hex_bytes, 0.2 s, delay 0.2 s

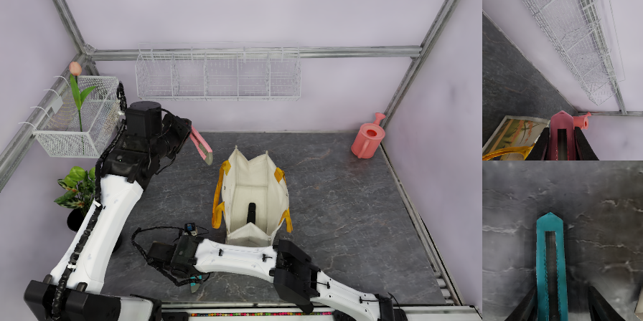R -135 850 281, -2 95 32, 98 -4 18, 49. L -149 495 524, 26 41 87, 52 -82 23, 24. Camera 866, 0 77 63, 100 0 0

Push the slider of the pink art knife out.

76677F4869658C664D69F800800800800800800FFF
